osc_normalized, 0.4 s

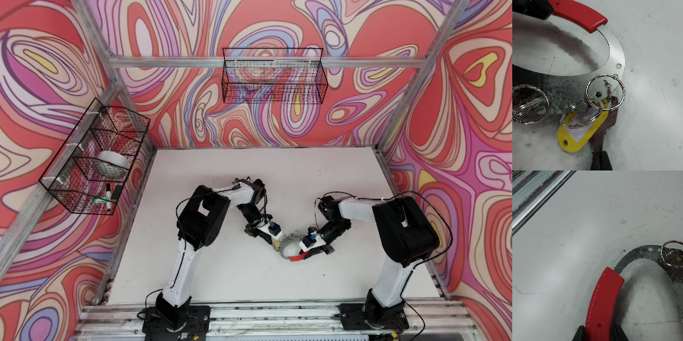R 187 -113 36, -39 67 -63, 86 50 -1, 18. L 246 8 16, -51 -50 -70, -71 70 2, 0. Camera -118 59 880, 63 0 -77, -1 -100 0

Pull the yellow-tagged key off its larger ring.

[0.000, 0.000, 0.000, 0.000, 0.000, 0.000, 1.00, 0.000, -0.001, -0.013, 0.000, 0.000, 0.000, 1.00]
